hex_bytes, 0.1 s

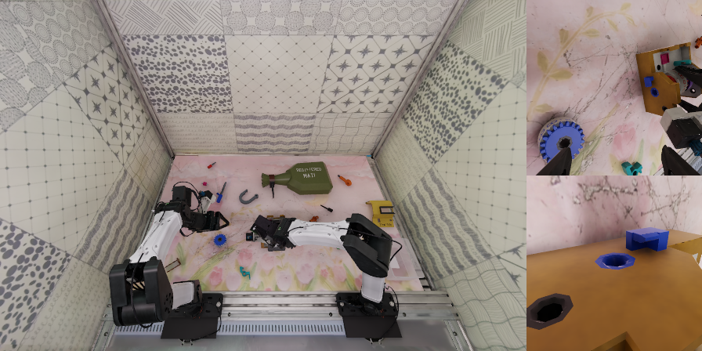R 51 843 376, -1 87 49, -3 -49 87, 68. L -167 756 376, 59 77 25, 81 -57 -17, 68. Camera 882, 0 77 63, 100 0 0

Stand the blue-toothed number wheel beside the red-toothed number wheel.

8067F278B7F980380443C7E37DE8228877A5768307
